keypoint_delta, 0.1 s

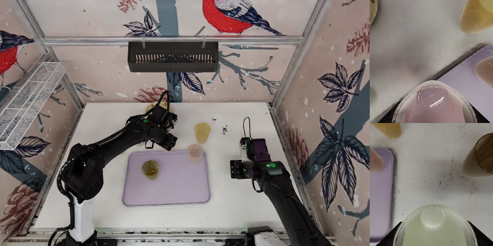R 226 742 376, -4 87 49, 100 1 6, 72. L -84 773 530, 25 90 37, 83 0 -56, 72. Camera 881, 0 77 64, 100 0 0

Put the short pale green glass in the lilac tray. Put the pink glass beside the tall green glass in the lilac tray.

R468498486518501493463499501 L496488475483495521529495493
